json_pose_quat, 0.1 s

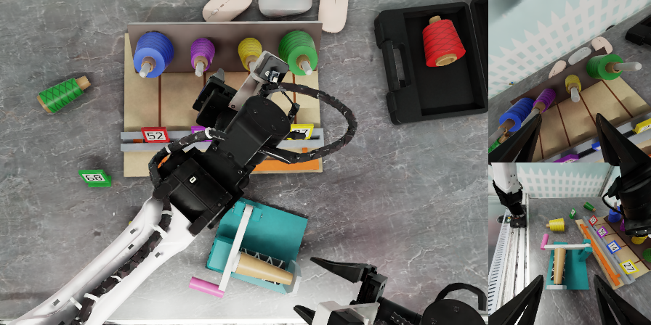R 151 -121 188, 33 80 -51, 94 -31 12, 70. L 455 -18 152, 80 -10 -60, -36 -87 -33, 76. Camera 278 -4 719, 10 -3 -99, 0 -100 3
{"right": {"position": [0.151, -0.121, 0.188], "rotation": [0.246, -0.684, -0.534, -0.432], "gripper": 0.070}, "left": {"position": [0.455, -0.018, 0.152], "rotation": [0.066, -0.860, 0.242, -0.444], "gripper": 0.076}}

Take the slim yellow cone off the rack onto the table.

{"right": {"position": [0.150, -0.121, 0.188], "rotation": [0.247, -0.683, -0.535, -0.432]}, "left": {"position": [0.475, -0.034, 0.134], "rotation": [0.063, -0.859, 0.241, -0.447], "gripper": 0.075}}
